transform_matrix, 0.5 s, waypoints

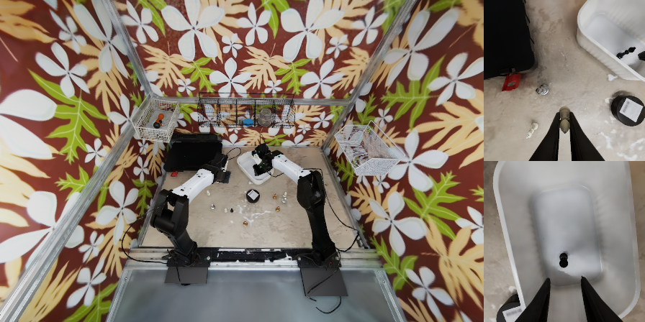R 466 -47 74, 32 18 -93, 48 -88 0, 45. L 389 163 120, 47 -12 -87, -23 -97 1, 15. Camera -116 66 895, 63 -1 -78, 0 -100 1
right matrix: 0.817 0.480 0.319 0.466 0.446 -0.878 0.176 -0.047 0.364 -0.002 -0.931 0.074; gripper: 0.045
left matrix: 0.850 -0.231 0.473 0.389 -0.197 -0.973 -0.122 0.163 0.488 0.010 -0.873 0.120; gripper: 0.015

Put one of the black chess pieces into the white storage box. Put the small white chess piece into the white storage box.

right matrix: 0.809 0.481 0.338 0.396 0.443 -0.877 0.188 -0.077 0.387 -0.002 -0.922 0.104; gripper: 0.046
left matrix: 0.816 -0.353 0.457 0.429 -0.304 -0.935 -0.181 0.094 0.491 0.009 -0.871 0.110; gripper: 0.000
